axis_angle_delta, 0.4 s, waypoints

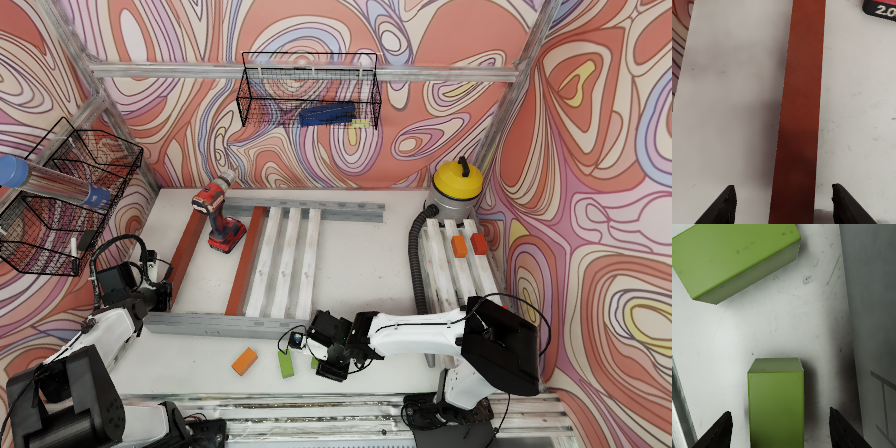R 132 -32 30, 11 31 -94, 95 -33 0, 58. L 348 398 83, 67 10 -74, -3 -99 -16, 57. Camera -118 -16 872, 63 -8 -77, -12 -99 1

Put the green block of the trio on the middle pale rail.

right position: 0.0 0.5 -1.1; rotation: 0.17 -0.07 0.98 1.5; gripper: 1.8
left position: 0.0 0.0 0.0; rotation: 0.20 -0.97 -0.11 0.1; gripper: 5.8
